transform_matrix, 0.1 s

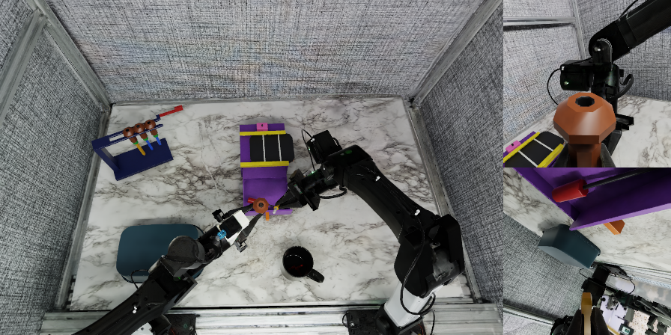R 296 -33 150, -24 75 -61, -69 -58 -44, 7. L 243 32 271, 59 -81 9, -78 -59 -19, 20. Camera 32 49 914, 44 -1 -90, -2 -100 0
right matrix: 0.686 -0.687 -0.238 0.296 -0.318 -0.578 0.752 -0.033 -0.655 -0.440 -0.615 0.150; gripper: 0.007
left matrix: -0.205 -0.784 0.586 0.243 -0.044 -0.590 -0.806 0.032 0.978 -0.191 0.087 0.271; gripper: 0.020

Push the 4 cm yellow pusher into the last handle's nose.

right matrix: 0.586 -0.758 -0.286 0.272 -0.199 -0.477 0.856 -0.017 -0.785 -0.445 -0.430 0.186; gripper: 0.000
left matrix: -0.394 -0.851 0.346 0.227 0.039 -0.391 -0.919 0.036 0.918 -0.349 0.187 0.280; gripper: 0.000
